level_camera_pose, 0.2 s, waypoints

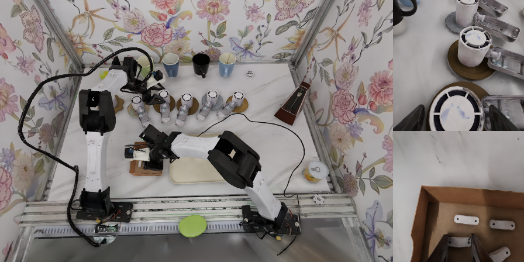R -204 862 342, -57 82 -5, -9 0 100, 27. L -155 821 668, 81 59 6, 12 -6 -99, 71. Camera 878, 0 87 50, 100 0 0
R449715335443582495491500600027 L461705417581559506512494401071

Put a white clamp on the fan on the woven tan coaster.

R449715335443582495491500600000 L461705417581559506512494401069
